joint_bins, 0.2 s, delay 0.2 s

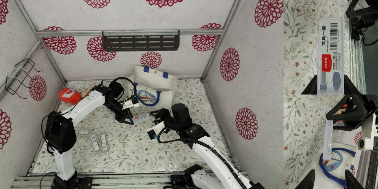R joints 23 55 45 -25 -21 -98, 260 -125 227, 57 64 -51, 40 33 85, 52. L joints -31 113 98 -69 46 42, 276 -2 176, -30 -65 -70, -89 -7 45, 40. Camera -128 -56 892, 63 -1 -77, -2 -100 -1

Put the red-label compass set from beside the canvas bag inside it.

128 128 128 128 128 128 142 128 129 129 128 128 128 0
